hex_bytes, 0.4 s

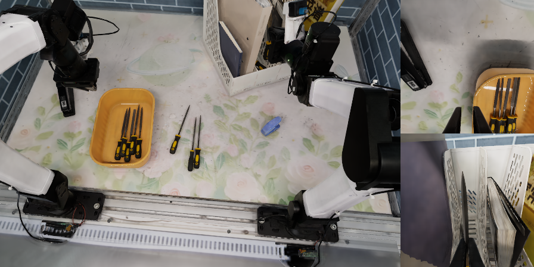R 201 514 556, -33 21 92, 94 2 34, 4. L -308 591 428, 0 99 12, 100 0 1, 17. Camera 710, 0 90 43, 100 0 0

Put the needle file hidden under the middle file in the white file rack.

64D8218798047A8812FFF8088008128017F9800D27
